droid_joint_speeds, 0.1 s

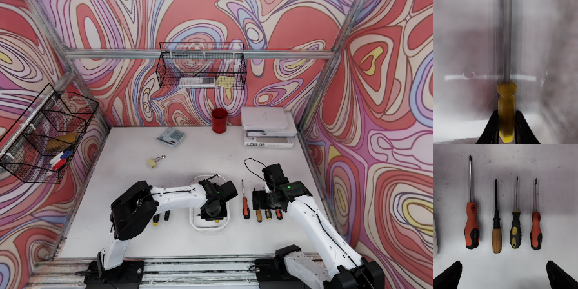R joints 15 61 46 -58 5 14, 213 -263 125, 31 0 -95, -1 -100 0, 91. L joints -62 120 84 -47 -1 -62, 201 -64 17, 7 -11 -99, 3 -99 11, 14. Camera -122 -57 883, 64 -1 -77, -1 -100 0

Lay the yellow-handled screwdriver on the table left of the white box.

[0.00, 0.00, 0.00, 0.00, 0.00, 0.00, 0.00, 0.04, -0.21, 0.28, -0.48, -0.01, 0.07, 1.00]
